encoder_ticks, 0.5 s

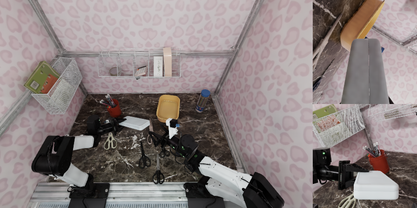R joints 44 56 19 38 -7 23, 241 -53 255, 64 77 1, 71 -59 -38, 88. L joints -3 92 30 40 52 -103, 356 148 142, 52 -82 -24, 54 10 84, 29. Camera -113 -59 885, 64 1 -77, 0 -100 -1
2544,2691,2268,2485,1974,2307,88,2017,3091,2393,2505,2636,877,29

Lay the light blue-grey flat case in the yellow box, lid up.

2615,2700,2480,1925,2044,2185,89,1998,3111,2358,2650,2643,1054,0
